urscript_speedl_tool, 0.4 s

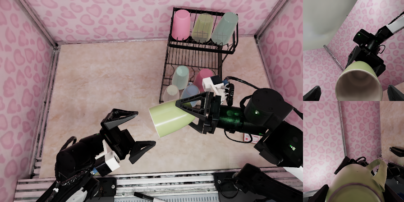R 77 464 164, -95 19 24, 17 98 -9, 74. L -25 464 111, 88 -45 16, 45 64 -63, 90. Camera 860, -1 93 38, 100 1 0

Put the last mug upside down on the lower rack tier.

speedl(in_tool([0.107, 0.083, -0.018, -0.30, 0.16, -0.27]), a=5) # right
rq_move(162) # right
speedl(in_tool([0.034, 0.032, -0.031, 0.05, 0.07, 0.02]), a=5) # left
rq_move(0) # left
